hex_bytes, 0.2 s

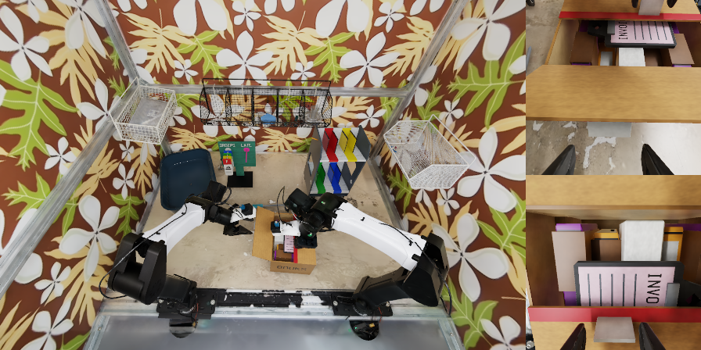R 130 731 298, -17 99 1, 8 1 100, 40. L -45 748 362, 80 59 -4, -5 -1 -100, 50. Camera 880, 1 77 63, 100 -1 0

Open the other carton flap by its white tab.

7FD80080C80080080090D7467D96F782C81380474D
